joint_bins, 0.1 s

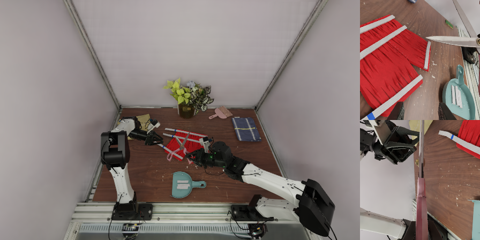R joints 46 73 41 6 -20 74, 224 19 199, 33 85 -41, -4 -42 -91, 9. L joints 4 120 87 -77 65 75, 355 180 137, -7 -92 -39, -81 -18 56, 34. Camera -98 64 895, 63 0 -78, 0 -100 0

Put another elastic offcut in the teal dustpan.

137 135 139 115 143 125 0 128 133 136 128 121 139 105
